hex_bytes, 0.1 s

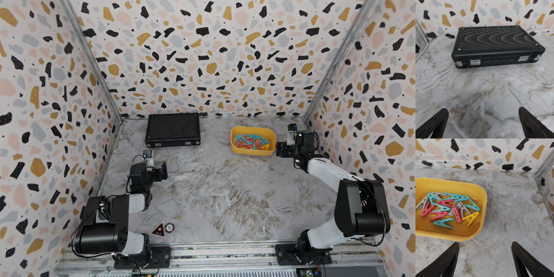R 381 739 575, 0 62 78, 100 -4 4, 70. L -230 786 494, 5 40 91, 100 -3 -4, 94. Camera 879, 1 77 64, 100 -2 0

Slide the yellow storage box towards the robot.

86780E86081A7378555D2800800800800800800000
